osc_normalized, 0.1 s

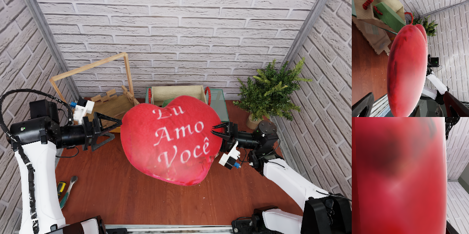R 266 -111 291, 21 98 3, -5 -1 100, 63. L 239 210 375, 38 -86 -34, -13 -41 90, 94. Camera -129 61 883, 63 -7 -77, -7 -100 4

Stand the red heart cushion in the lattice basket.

[0.012, 0.003, 0.022, 0.002, -0.008, 0.004, 0.51, 0.000, 0.001, 0.003, -0.006, -0.002, 0.001, -1.00]
